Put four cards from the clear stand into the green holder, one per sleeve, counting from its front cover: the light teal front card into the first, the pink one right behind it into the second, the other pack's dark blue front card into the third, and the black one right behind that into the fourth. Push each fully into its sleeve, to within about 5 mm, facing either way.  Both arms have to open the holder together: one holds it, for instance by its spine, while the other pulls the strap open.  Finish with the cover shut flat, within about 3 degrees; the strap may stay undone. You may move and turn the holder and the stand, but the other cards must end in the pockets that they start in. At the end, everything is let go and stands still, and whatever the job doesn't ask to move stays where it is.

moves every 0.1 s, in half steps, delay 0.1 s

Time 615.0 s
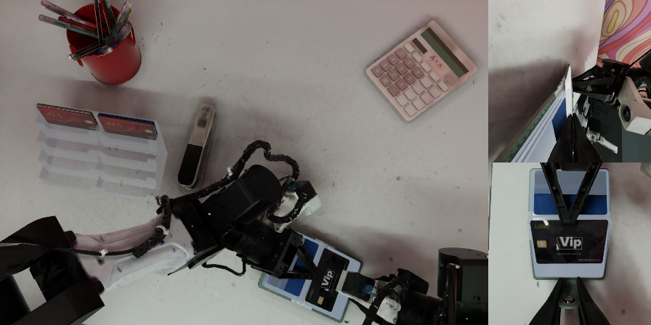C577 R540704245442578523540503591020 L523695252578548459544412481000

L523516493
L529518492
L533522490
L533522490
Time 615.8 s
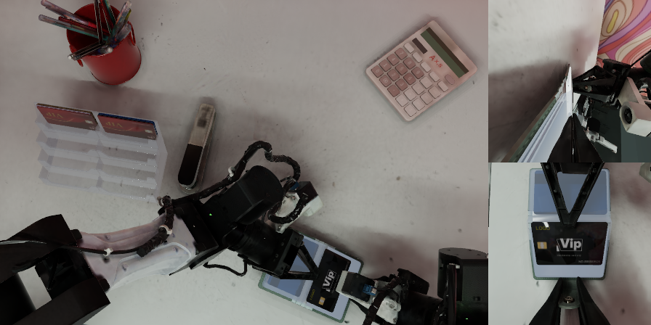C577 R540704245442578523540502592020 L524695252578547459543412481000

L531518490
L531518492
L531518492
L531518490
L531518492
L531518492
L535520489
L540522486
L544526485
L548528485505500503500
L546528485505500503500
L544526485507498505500
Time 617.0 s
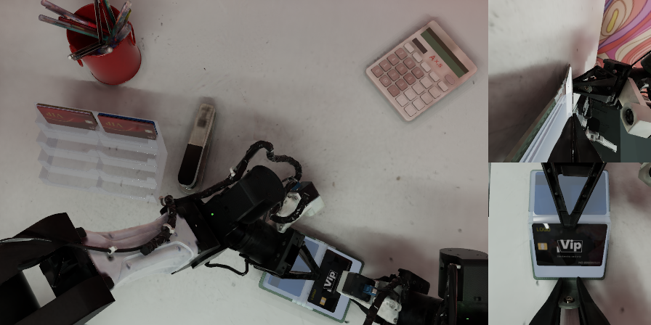C577 R540704245442578524540502592020 L524696252578546458543412482000

R494498503 L542526484507498505500
R494498501 L542526484507498505500
R494498501 L542524484507498505500
R494498501 L542524484507498505500
R494498501 L540524484507498505500
R494498501 L540524484507498505500
R494498501 L540524484507498505500
R494498501 L540524484507498505500
R494498501 L529518490507498503500
R494498501 L517510495507498503500
R494498501 L506504499507498503500
R494498501 L494496503
R494498501 L494496503
R494498501 L496498503
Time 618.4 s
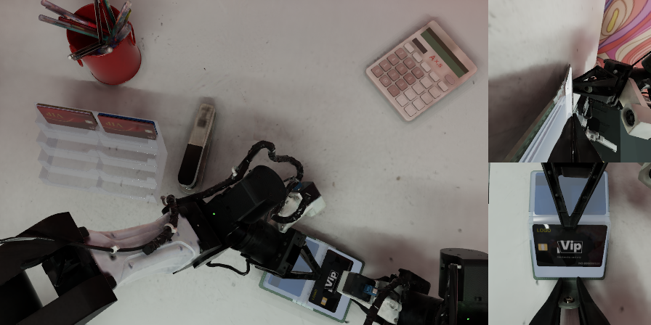C577 R540704245442578524540502592020 L525696252578547458543412481000

R496500501 L496502503502498498500
R496500501 L494504503500498492500
R496498503 L493508505498498488500
L494508503497500486500
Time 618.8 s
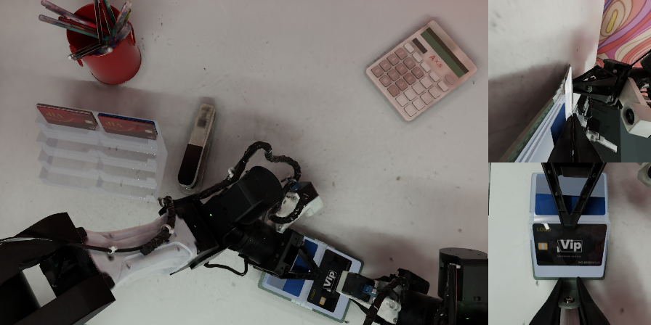C577 R540704245442578524539502592020 L523696252579545459541411482000

L498510502495502485500
L500512502495502483500
L502510500495502487514
L504506497498502490509
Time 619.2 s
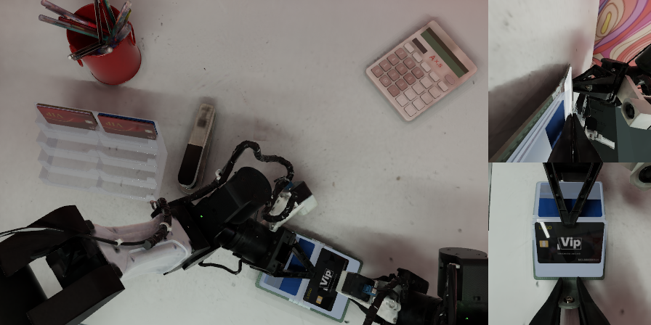C577 R540704245442578524540502592020 L522697253582539458536408484002

L504504499499502494506
L504504501
L504508501
L504510501
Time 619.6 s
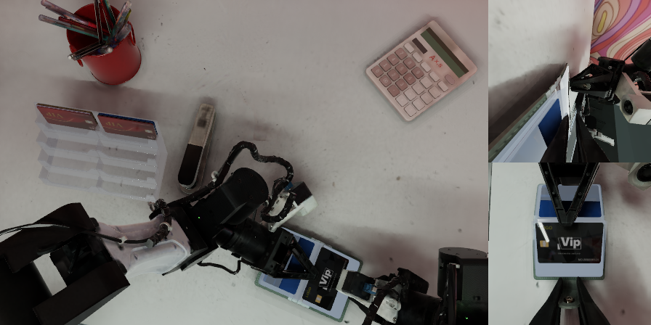C577 R540704245441578524541503591020 L523697252582537457533407484008

L502510502
L497506505500498502500
L491502508
L483502509505496507500
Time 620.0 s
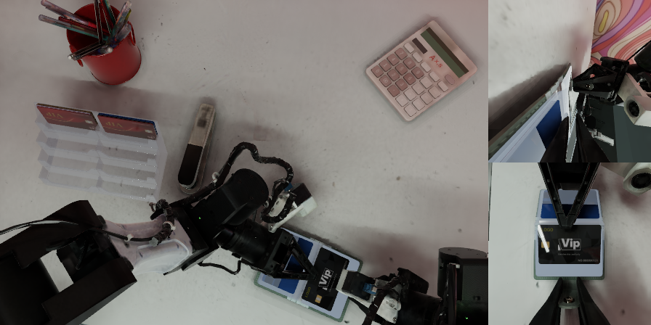C577 R540704245441578524541503591020 L522698252582537457534407485008

L478502512508492511500
L472500514511490516500
L471494518514488518500
R500500500502500500509 L476478521522488530505
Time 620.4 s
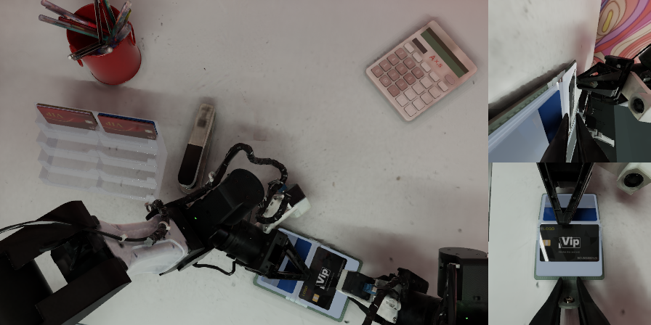C577 R540704245441577524541503591020 L520699252581540457537408484008

R500498498 L479470520524490542505
R500498500502500500518 L485468515528492552510
R502496500502500500517 L490470512531494555508
R518490490500500500510 L485494495532492561514
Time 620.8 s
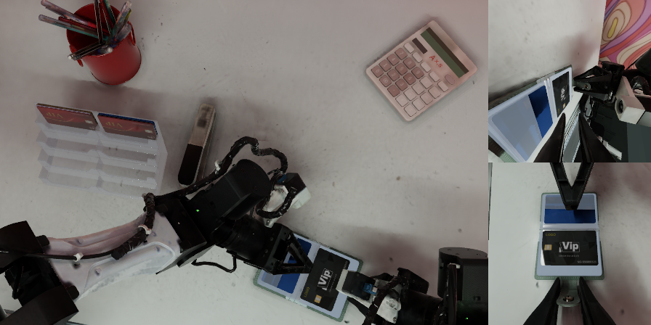C577 R540704245441577524541503591032 L520692255577554465548416477017

R535482481 L478512490533490565510
R546474475 L477520488537488564516
R545470469500498502500 L483516495540488561511
R539470462499506504500 L486512501544486559516
